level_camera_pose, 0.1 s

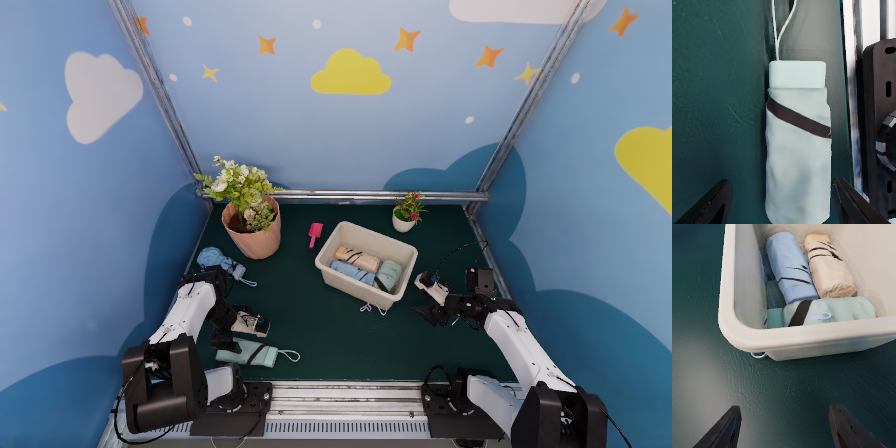R 255 758 367, -64 65 41, 55 1 83, 60. L -255 807 278, 24 96 -14, -15 -10 -98, 73. Camera 882, 1 75 66, 100 -1 0
R564689342436565541555501583060 L436702319524596486485490402073

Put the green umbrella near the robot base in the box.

R564690342436565541555501584060 L437702320524596485484488402074
